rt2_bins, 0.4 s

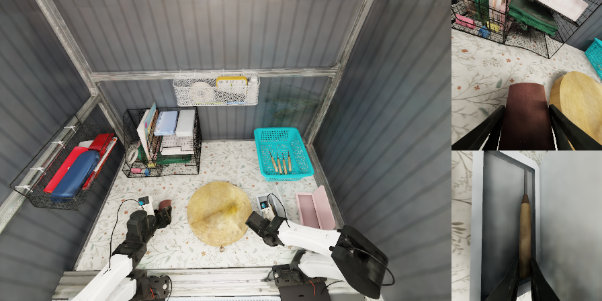R 187 -262 30, 48 -39 -79, 5 -89 46, 14. L 278 244 86, 83 -18 -52, 0 -95 32, 66. Camera -100 -36 899, 65 -3 -76, -8 -100 -3

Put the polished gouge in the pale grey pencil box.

0 128 128 128 127 128 128 184 128 128 128 128 128 128 113
